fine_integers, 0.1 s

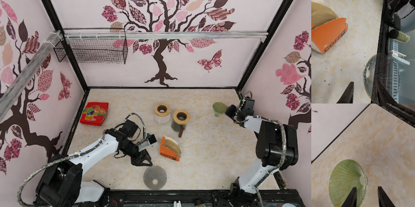R 454 -393 98, 75 -5 -66, -44 -79 -43, 32. L 146 87 115, -21 -70 -69, -87 -19 45, 33. Camera -152 57 885, 65 0 -76, 0 -100 0
45440,-39324,9750,-25190,8988,-11708,3239,14622,8749,11477,19517,-13089,3002,3254

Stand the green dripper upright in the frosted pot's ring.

46914,-39004,8296,-25212,8998,-11738,3182,14622,8748,11475,19531,-13066,2990,3166
